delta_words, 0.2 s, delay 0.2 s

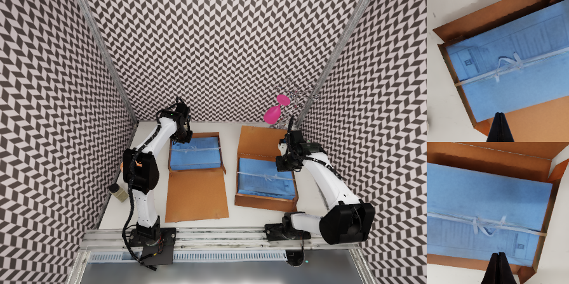R 340 721 435, 0 96 29, 100 -2 6, 0. L -140 711 583, 4 95 31, 97 4 -25, 0. Camera 889, 1 78 63, 100 -2 0

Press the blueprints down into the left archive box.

R left 1 up 5 near 14 tipnear 6 tipleft 1 L right 11 down 3 near 6 tipnear 7 cw 2
